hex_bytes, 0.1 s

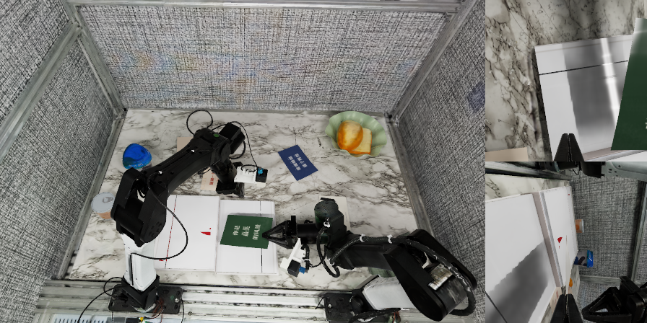R 70 819 295, -97 24 4, -23 -96 15, 1. L -7 812 428, 39 91 -16, -17 -10 -98, 0. Camera 933, 0 83 56, 100 0 0

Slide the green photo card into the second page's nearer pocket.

8097DE86D7EE8527E1FFF7BF84082D7FB7F2810FFF
